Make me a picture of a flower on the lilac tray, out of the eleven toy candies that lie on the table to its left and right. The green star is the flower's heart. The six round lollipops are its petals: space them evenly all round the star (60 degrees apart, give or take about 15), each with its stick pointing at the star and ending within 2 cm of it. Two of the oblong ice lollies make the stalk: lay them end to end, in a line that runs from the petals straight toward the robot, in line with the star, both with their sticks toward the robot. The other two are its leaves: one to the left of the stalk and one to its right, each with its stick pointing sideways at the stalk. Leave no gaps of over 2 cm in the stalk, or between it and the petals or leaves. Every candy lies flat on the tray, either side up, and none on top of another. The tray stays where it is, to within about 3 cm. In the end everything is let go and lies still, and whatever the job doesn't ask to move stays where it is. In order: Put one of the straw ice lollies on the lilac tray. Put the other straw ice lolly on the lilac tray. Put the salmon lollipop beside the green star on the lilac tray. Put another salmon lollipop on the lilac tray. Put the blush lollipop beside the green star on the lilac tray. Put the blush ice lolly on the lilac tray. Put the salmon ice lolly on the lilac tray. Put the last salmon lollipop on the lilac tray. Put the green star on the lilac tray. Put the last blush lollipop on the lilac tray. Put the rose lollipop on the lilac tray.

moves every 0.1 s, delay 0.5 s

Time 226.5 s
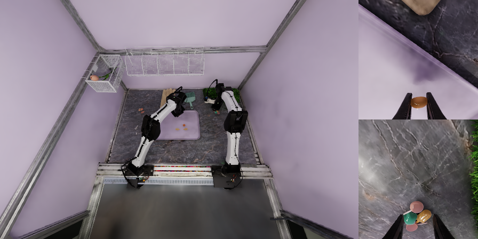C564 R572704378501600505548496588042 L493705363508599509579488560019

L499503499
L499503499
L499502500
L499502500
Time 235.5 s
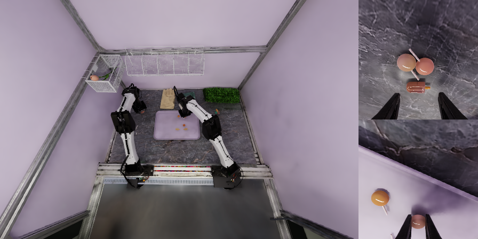C564 R506708361496600505590501543021 L409707373499600499582501558051

R500494501 L502499498
R502499500 L501499498
R502502499 L501499498
R502502499 L501499498
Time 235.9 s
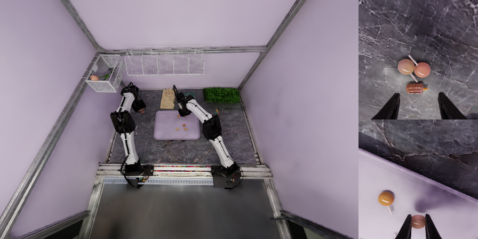C564 R504706362494600508591502542021 L408705376499600503582499557051

R502502499
R501502498
R501502499
hold
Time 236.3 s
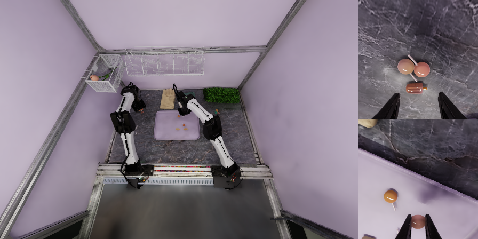C564 R504703363493599510591502542021 L408705376499600503582499557051

hold
R500507500499497499500 L499505500500501500500
R500512500499495499500 L497510499499503500500
R500516500499493498500 L497514498498503500500
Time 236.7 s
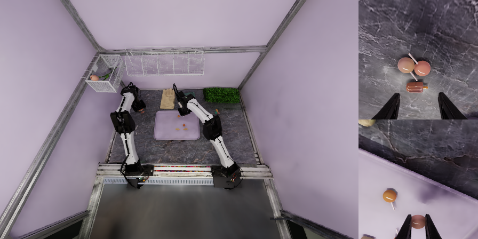C564 R504703363494599510591501542021 L409705375500600502582499557051

R500521499498492498500 L498519497497502500500
R500524499498493497500 L500521497496501500500
R501526498497495497500 L501524496495501500500
R501528497496497497500 L501526495495501500500
R502530497496497497500 L501525495495501500500
R502532496495498497500 L501523496495501500500
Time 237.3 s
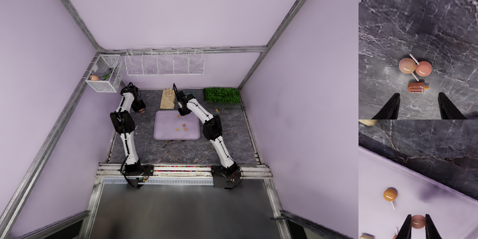C564 R504703363494599510589501545021 L408705375500600502582499557051

R502532496495498497500 L501524495495501500500
R503533496495498497500 L501525495495501500500
R503533495495498497500 L501522495496501500500
R503533495495498497500 L501521496496501500500
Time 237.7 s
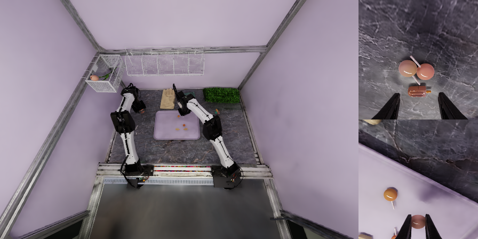C564 R504703363494599510588500548021 L408707375500600500583500556051

R503534495494498496500 L501523495495501500500
R503532495495498497500 L501522495495501500500
R503530495495498497500 L501520495496501500500
R503525495496498497500 L501520495496501500500
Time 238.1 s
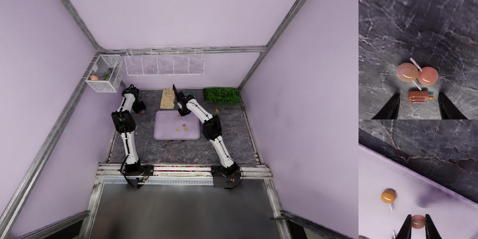C564 R504705363495599509588500548021 L408710374500600498583501556051

R503524496496499498500 L501520495496501500500
R503523496496499498500 L501520495496501500500
R503524496496499498500 L501520495496501500500
R503522496496499498500 L501520496496501500500
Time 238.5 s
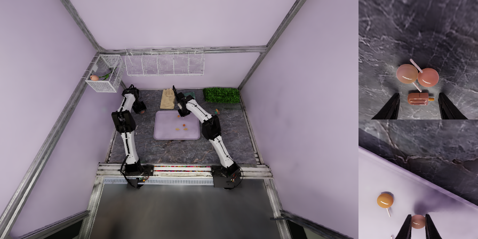C564 R504707363495600508588500548021 L408711374501600498583501556051

R502518496497499498500 L501520495496501499500
R502514497497499498500 L501520496496501499500
R502514497497499498500 L501520495496501500500
R502514497497499499500 L501520495496501500500
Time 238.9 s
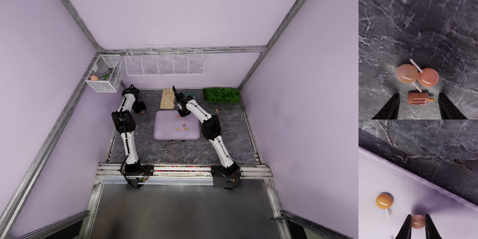C564 R504708363496600508588500548021 L408711374501600498583501556051

R502514497497500499500 L501519495496501500500
R502514497497500499500 L501520495496500500500
R501507498499500499500 L502520495496500500485
R500500500500500500500 L501520495496500500485
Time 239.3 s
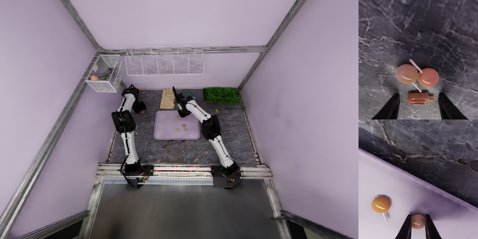C564 R505709362496600507587500549021 L408711374501600498583501556051

R500501499500500500514 L501520494495500500481
R500501499500500500513 L501519494495500500489
R501501500500500500509 L501519494495500500493
R503501501 L501517494495500500494
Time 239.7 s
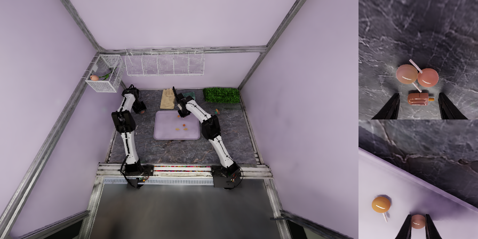C564 R505709362496600507587500549021 L408711374501600498583500556049

R504501501 L501517494495500500494
R503501501 L501517494496500500504
R502486503502501502500 L500493500501500501500
R500471506505501504500 L500469505507500502500
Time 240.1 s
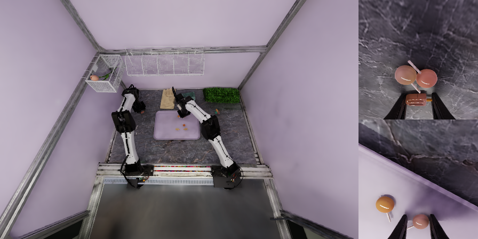C564 R504709362496600507587500550033 L408711374501600498583500556032

R505458503505502504500 L503455499507505502500
R510446500505502503500 L507441493507510502500
R518443503505503503505 L517437493507516502500
R525445507504503503505 L526437495507520502500
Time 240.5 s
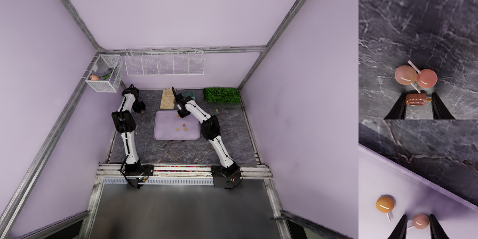C564 R504709362496600507587500550033 L408711374501600498583500556032

R532456511503504502500 L537447496507523502500
R535467512502504501500 L543459494505524502500
R532472511502503500500 L543466492504524501500
R529472509502502501500 L540467494505524501500
R528472508502502501500 L538465494507523501500
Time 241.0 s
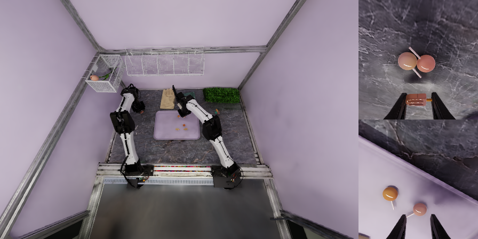C564 R505703362495599509587500550036 L410705372501600499587500549032

R528472509503502501500 L539463494508523501500
R530471509503502501500 L540462495509523501500
R530471509503503501500 L540463497510523500500
R530471509503502501500 L539465496510523500500
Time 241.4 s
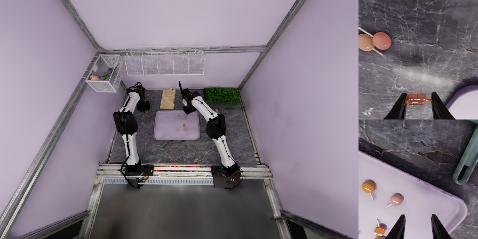C564 R515700366496600508589500546038 L423702370501600497596500527032

R530471508503502501500 L538467495509523500500
R530471507503502501500 L538467494509523499500
R530471506503502501500 L539466493509523499500
R530471505503502501500 L538466490509523499500
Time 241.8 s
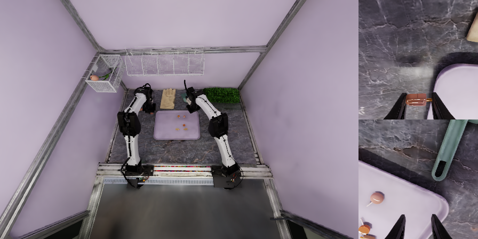C564 R523700368497600507590499544038 L436701366500600496600500504032

R530471505503502501500 L538466489510523498500
R530472505503503501500 L537466488510523498500
R530472504503503501500 L537466487509523497500
R530472503503502501500 L537467487509523497500
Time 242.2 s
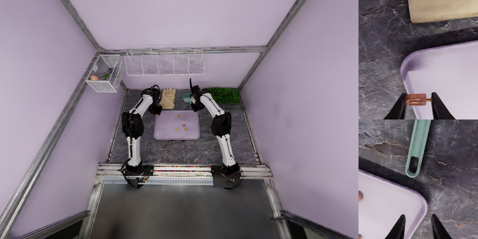C564 R532700371498600506591499542038 L448701362500600495598500481032

R530472502503502500500 L536468485509523497500
R530471502503502500500 L535468483509523497500
R530472502503502500500 L535468482509523497500
R531474502502502500500 L534468482509522496500
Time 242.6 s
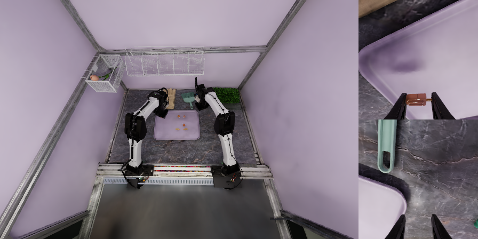C564 R540700373499600505592499540038 L459701355499600495591499459032

R532475502503502500500 L534468481509522496500
R532476502503503500500 L533470480508523496500
R531478502503503500500 L533472479508523495500
R530479503503502500500 L533476479508523495500
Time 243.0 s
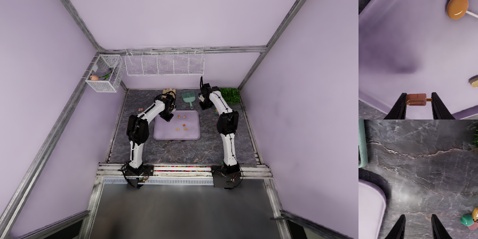C564 R549700374499600504593499538038 L470701348498600496579499439032

R530481503503502500500 L532478478507523495500
R530484503503502500500 L533480480508523494500
R529487503502502500500 L532481482508521494500
R522487502 L524479489508516494500
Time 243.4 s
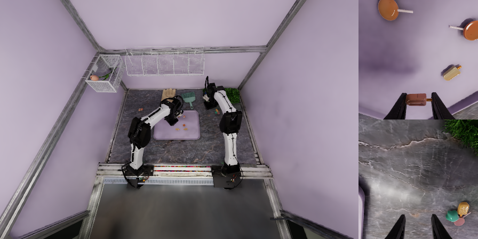C564 R558701375500600503594499535038 L479700340498600496563499422032

R520491503 L522479494508515494500
R518494503502501500500 L519479497507515493500
R518496503 L518480497507514494500
R517499503501502500500 L517481497506515494500
